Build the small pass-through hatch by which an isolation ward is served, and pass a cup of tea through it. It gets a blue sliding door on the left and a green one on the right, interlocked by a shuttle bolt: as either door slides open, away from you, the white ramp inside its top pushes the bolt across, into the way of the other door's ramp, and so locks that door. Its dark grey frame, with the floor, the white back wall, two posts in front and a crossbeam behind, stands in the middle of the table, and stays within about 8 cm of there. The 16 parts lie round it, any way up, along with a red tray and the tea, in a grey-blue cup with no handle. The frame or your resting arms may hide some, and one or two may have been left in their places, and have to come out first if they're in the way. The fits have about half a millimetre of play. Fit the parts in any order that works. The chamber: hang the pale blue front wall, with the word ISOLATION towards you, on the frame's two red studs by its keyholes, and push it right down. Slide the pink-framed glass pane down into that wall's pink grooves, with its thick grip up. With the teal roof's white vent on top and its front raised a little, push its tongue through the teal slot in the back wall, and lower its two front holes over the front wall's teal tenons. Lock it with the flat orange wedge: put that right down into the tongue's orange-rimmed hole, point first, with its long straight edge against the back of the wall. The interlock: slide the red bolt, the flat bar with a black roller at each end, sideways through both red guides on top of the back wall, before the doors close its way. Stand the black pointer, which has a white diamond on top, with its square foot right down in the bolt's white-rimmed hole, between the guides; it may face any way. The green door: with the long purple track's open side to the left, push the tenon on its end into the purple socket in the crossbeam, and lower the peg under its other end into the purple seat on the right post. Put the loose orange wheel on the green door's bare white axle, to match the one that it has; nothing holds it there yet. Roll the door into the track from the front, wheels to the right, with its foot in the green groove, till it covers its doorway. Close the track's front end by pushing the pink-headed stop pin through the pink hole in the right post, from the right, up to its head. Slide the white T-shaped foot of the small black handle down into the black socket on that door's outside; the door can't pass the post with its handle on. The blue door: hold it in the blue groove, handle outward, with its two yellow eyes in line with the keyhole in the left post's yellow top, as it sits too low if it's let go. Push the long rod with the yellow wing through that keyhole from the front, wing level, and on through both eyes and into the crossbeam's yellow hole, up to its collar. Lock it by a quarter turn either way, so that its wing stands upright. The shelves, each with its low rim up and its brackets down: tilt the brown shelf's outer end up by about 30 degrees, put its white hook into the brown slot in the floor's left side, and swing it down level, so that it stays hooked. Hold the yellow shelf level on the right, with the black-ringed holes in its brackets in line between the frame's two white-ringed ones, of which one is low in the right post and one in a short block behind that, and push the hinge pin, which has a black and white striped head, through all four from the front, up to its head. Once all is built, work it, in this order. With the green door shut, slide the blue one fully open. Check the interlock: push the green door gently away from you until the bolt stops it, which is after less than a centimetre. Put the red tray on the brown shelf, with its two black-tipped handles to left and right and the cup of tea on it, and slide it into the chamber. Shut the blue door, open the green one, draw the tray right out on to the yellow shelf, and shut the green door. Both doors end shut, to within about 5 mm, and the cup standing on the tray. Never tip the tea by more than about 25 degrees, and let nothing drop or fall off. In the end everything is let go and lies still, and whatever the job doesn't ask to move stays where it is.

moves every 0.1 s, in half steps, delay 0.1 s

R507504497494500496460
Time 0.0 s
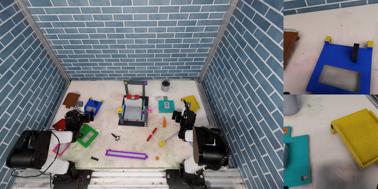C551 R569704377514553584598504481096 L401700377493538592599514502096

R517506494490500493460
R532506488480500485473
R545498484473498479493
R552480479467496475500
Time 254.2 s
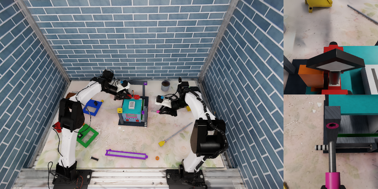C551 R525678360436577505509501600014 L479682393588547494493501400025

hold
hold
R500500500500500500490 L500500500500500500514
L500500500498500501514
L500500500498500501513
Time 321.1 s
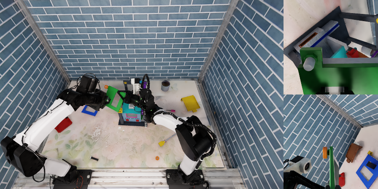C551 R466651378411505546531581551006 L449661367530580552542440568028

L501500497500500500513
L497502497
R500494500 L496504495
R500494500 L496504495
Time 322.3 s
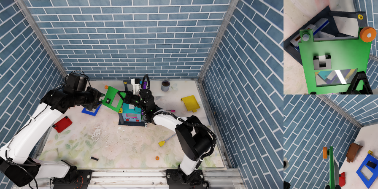C551 R467651378411505546530581550006 L446643358535571561540430559040

R500492496499500503495 L503460433537512503491
R501488488494500507495 L502460442538510502491
R501486488493500510495 L503468457532508503494
R503480477488500517495 L499468459530506499500
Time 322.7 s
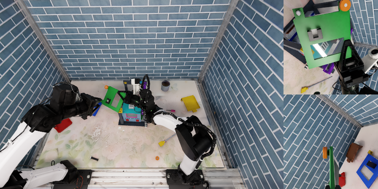C551 R467651378411505546530582549006 L447635345542558569543420541032

R505472467484500523495 L499470454528506498500
R507464462483498525495 L500474447528508498500
R511448457481498531495 L496474438529510496500
R514440454481498535495 L493478437528510494500
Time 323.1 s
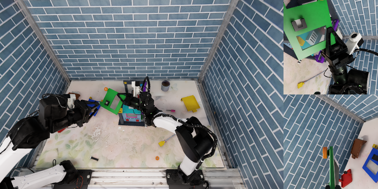C551 R466651374411502545523588541006 L448629334550546573542413526032

R513444457483498534495 L492488449524506496500
R514446454477496537495 L491492451525508493500
R517448451474496540495 L490500454526508490500
R521448444470494544495 L494510468523506492500
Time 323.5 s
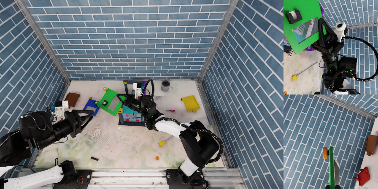C551 R468647366411493544507595529006 L447627320562531572537407508032

R522444442469492547495 L495504485523502492500
R524442445470490546495 L498500505515496495500
R524446452471490544495 L500502511511494500500
R522454461476492535495 L502500510507496501500
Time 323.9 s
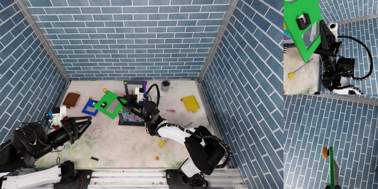C551 R470642359411482542487598515006 L446626319564525573533406503032

R520462467479494531495 L503504507507496501500
R517468470483494525495 L503506507506496504500
R516472473484494523495 L502508505504498505500
R515474476488494521495 L501506506
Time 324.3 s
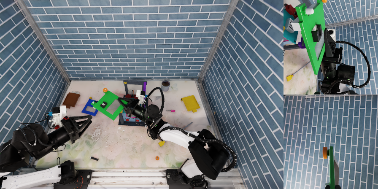C551 R471639355412476542477597506006 L446627319563524574534406501032

R514474478489496518495 L500504504
R513476476490496518495 L501504502
R515476476490496518495
R515478480491496515495
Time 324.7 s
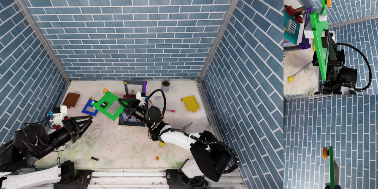C551 R472638353413473541470596500006 L446627319563524574535406500032

R513482485494498511495
R508484490497498508495
R507488490498498505495
R507488490
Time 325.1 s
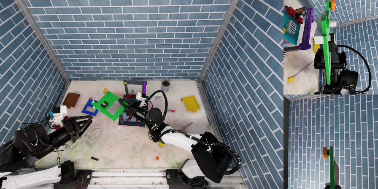C551 R473637353413471541468595499006 L446627320563523574535406500032

R507488490
R507490492
R504494494
hold
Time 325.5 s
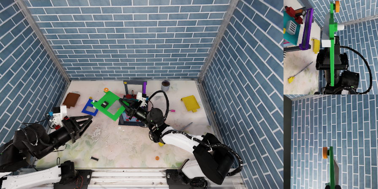C551 R474635352414470541466594499006 L446627320563523574535406500032

hold
R498504501
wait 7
L509504511
L520508524
L531510534
